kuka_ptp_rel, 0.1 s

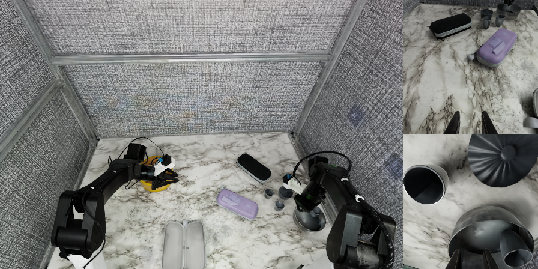R joints -20 94 68 -64 0 -50, 264 -402 82, -1 0 -100, 50 -87 -1, 22. L joints -8 110 78 -34 60 62, 387 100 142, 7 -89 -45, -100 -9 2, 21. Camera -64 19 864, 69 -4 -72, -5 -100 1

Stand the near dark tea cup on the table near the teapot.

R: PTP_REL {A1 -1.26, A2 0.30, A3 0.25, A4 0.01, A5 -0.02, A6 -1.24}
R: GRIP(21.9)
L: GRIP(22.3)
